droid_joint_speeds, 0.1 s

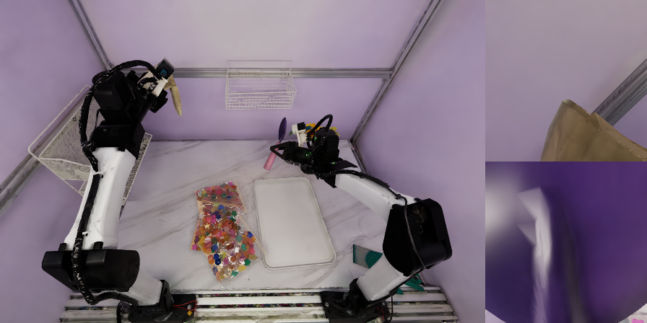R joints 13 99 72 7 -41 42, 453 -71 247, 52 81 -27, 35 -49 -80, 21. L joints 2 93 107 -13 8 49, 494 292 507, 99 -12 3, -6 -66 -75, 9. Camera -54 58 795, 64 -1 -77, -1 -100 1

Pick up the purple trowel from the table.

[0.01, 0.00, -0.01, 0.02, 0.02, -0.01, 1.00, -0.31, 0.09, -0.14, 0.53, -0.10, 0.60, 1.00]
